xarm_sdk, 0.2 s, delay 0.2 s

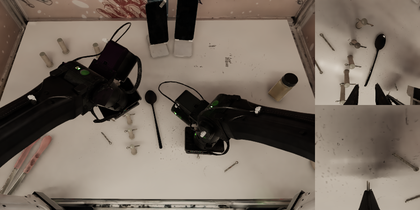R 195 -88 36, 0 1 -100, -5 -100 -1, 3. L 291 114 136, 30 -21 -93, 45 -83 33, 24. Camera 9 30 700, 44 1 -90, 1 -100 -1
right.set_servo_cartesian([194.8, -88.1, 36.0, -179.4, 0.3, -2.8])
right.set_gripper_position(25)
left.set_servo_cartesian([291.1, 113.8, 135.8, 160.6, -9.0, 31.7])
left.set_gripper_position(224)

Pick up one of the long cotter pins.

right.set_servo_cartesian([188.9, -75.4, 17.2, -179.4, -0.2, 0.2])
right.set_gripper_position(0)
left.set_servo_cartesian([291.0, 113.9, 135.8, 160.6, -9.0, 31.7])
left.set_gripper_position(232)
